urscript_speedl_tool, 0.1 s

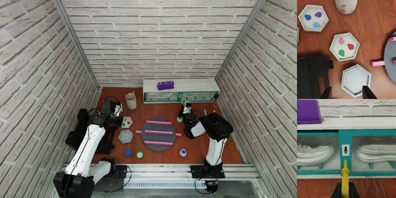R 275 776 556, -2 6 100, 100 0 2, 8. L -195 687 378, 9 87 49, 98 0 -18, 41. Camera 879, 0 78 63, 100 0 0

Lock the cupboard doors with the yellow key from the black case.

speedl(in_tool([0.006, -0.002, 0.025, 0.00, 0.00, 0.00]), a=5) # right
rq_move(255) # right
speedl(in_tool([0.000, 0.000, 0.000, 0.00, 0.00, 0.00]), a=5) # left
rq_move(132) # left
